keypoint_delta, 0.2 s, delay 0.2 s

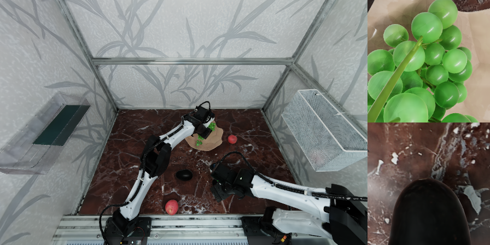R 189 758 202, -9 98 19, 86 -2 51, 88. L 132 726 530, 39 83 40, 71 0 -70, 58. Camera 798, 0 77 64, 100 0 0

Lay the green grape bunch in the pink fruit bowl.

R496512504527497525459500486 L496495500511501489489501511
